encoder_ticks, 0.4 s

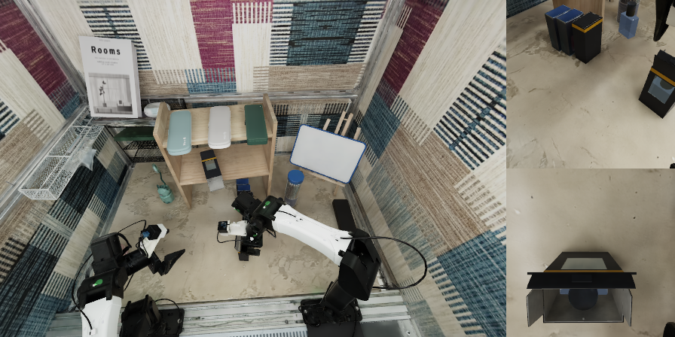R joints 50 94 80 -60 -10 -35, 213 -20 147, 3 31 -95, 100 -9 0, 92. L joints 17 34 37 -49 55 42, 196 217 210, 60 -67 -43, -75 -66 -1, 92. Camera -83 -31 900, 64 -4 -77, -6 -100 0
2616,3118,2957,1361,1937,1649,92,2245,2436,2464,1490,2675,2530,92

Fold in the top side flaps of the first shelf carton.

2616,3129,2937,1397,1936,1649,92,2245,2436,2464,1490,2675,2530,92
